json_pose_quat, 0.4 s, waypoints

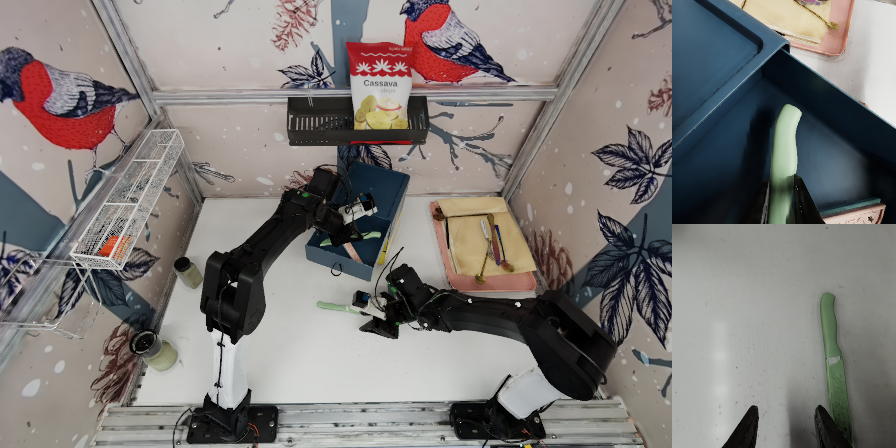R 224 -11 64, 12 68 -72, 99 -17 0, 42. L 413 5 194, 16 -65 -74, -96 -27 2, 16. Camera -125 66 884, 64 0 -77, -1 -100 0
{"right": {"position": [0.224, -0.011, 0.064], "rotation": [0.239, -0.711, -0.598, -0.284], "gripper": 0.042}, "left": {"position": [0.413, 0.005, 0.194], "rotation": [0.226, 0.747, -0.560, 0.280], "gripper": 0.016}}

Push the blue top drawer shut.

{"right": {"gripper": 0.043}, "left": {"position": [0.415, 0.006, 0.184], "rotation": [0.222, 0.747, -0.561, 0.279], "gripper": 0.033}}
